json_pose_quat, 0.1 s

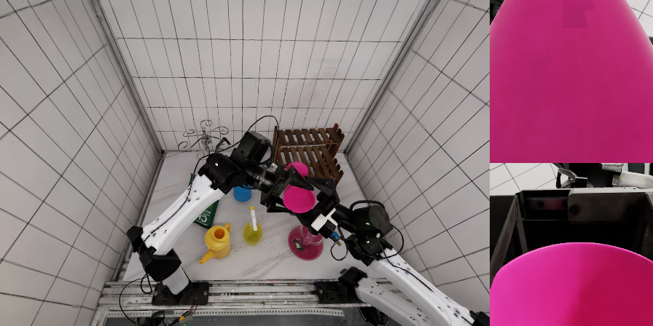R 187 -81 414, 37 87 32, 29 -43 86, 93. L 157 -70 431, -30 -89 -35, 27 -43 86, 80. Camera -117 84 894, 65 -2 -76, -1 -100 2
{"right": {"position": [0.187, -0.081, 0.414], "rotation": [0.018, -0.239, -0.534, -0.811], "gripper": 0.093}, "left": {"position": [0.157, -0.070, 0.431], "rotation": [0.532, 0.821, 0.033, -0.202], "gripper": 0.080}}

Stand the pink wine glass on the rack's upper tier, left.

{"right": {"position": [0.186, -0.082, 0.416], "rotation": [0.017, -0.235, -0.531, -0.814]}, "left": {"rotation": [0.532, 0.822, 0.033, -0.201], "gripper": 0.038}}
